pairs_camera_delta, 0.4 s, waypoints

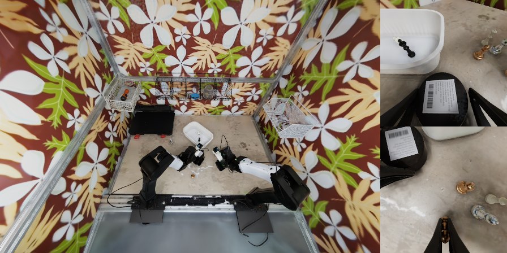R 202 263 903, -25 26 93, 85 -41 34, 12. L 69 209 955, 57 -7 82, 71 55 -44, 92. Camera 895, 1 -63 -78

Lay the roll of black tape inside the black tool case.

R: position x=+0 y=-40 z=-41 rotation rx=+0.1 ry=-0.1 rz=+0.1 grip=-12 | L: position x=+1 y=-1 z=+5 rotation rx=-0.4 ry=-0.4 rz=+0.3 grip=-41
